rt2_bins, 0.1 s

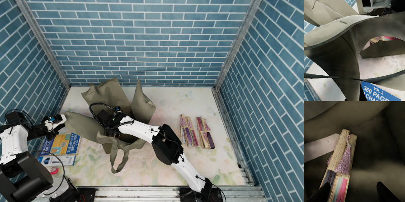R 334 113 76, 49 5 -87, 11 -99 0, 71. L 283 358 202, 62 -57 -53, -78 -49 -39, 3. Camera -132 -58 880, 64 -1 -77, -1 -100 1

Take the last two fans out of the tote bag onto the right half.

0 130 125 128 128 126 127 53 129 126 128 128 128 125 255
